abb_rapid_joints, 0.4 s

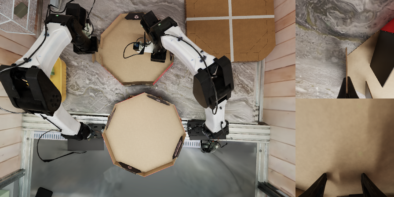R joints 33 131 105 -63 1 -50, 370 -68 15, -1 -1 -100, 99 -14 -1, 60. L joints -7 120 90 -61 1 -8, 390 251 28, -1 -1 -100, 1 -100 1, 1. Camera 139 -13 739, 2 0 -100, -3 -100 0
T_ROB_R: MoveAbsJ [32.8,131.4,105.0,-63.3,0.9,-49.8], vmax, fine, tool0;
T_ROB_R: g_MoveTo 59.6;
T_ROB_L: MoveAbsJ [-7.0,120.1,90.1,-60.5,1.2,-7.9], vmax, fine, tool0;
T_ROB_L: g_MoveTo 0.7;

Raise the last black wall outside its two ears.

T_ROB_R: MoveAbsJ [33.2,133.1,104.8,-61.9,1.1,-49.4], vmax, fine, tool0;
T_ROB_R: g_MoveTo 60.4;
T_ROB_L: MoveAbsJ [-11.4,121.3,94.7,-65.5,-7.5,-12.9], vmax, fine, tool0;
T_ROB_L: g_MoveTo 0.0;
